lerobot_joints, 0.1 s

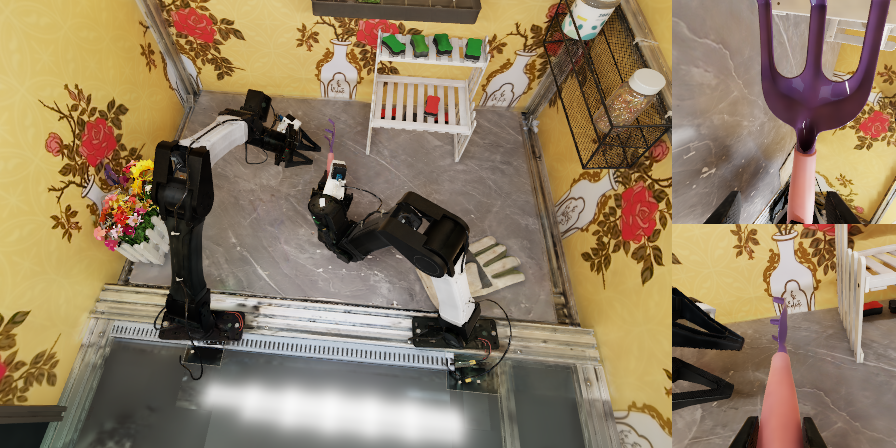R joints 56 116 51 52 54 22, 372 3 128, 99 3 -12, 0 -98 -21, 23. L joints -14 127 99 -39 59 -35, 441 57 127, 0 -88 -48, 15 -47 87, 50. Camera -171 -36 897, 46 2 -89, 3 -100 -1
{"right_j1.pos": 56.0, "right_j2.pos": 115.7, "right_j3.pos": 51.2, "right_j4.pos": 52.3, "right_j5.pos": 53.9, "right_j6.pos": 22.4, "right_grip.pos": 25, "left_j1.pos": -13.7, "left_j2.pos": 126.7, "left_j3.pos": 99.4, "left_j4.pos": -39.2, "left_j5.pos": 58.9, "left_j6.pos": -34.9, "left_grip.pos": 54}

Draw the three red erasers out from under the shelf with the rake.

{"right_j1.pos": 56.7, "right_j2.pos": 112.3, "right_j3.pos": 46.5, "right_j4.pos": 51.8, "right_j5.pos": 57.0, "right_j6.pos": 11.7, "right_grip.pos": 11, "left_j1.pos": -13.7, "left_j2.pos": 124.4, "left_j3.pos": 99.3, "left_j4.pos": -40.2, "left_j5.pos": 59.9, "left_j6.pos": -34.5, "left_grip.pos": 54}
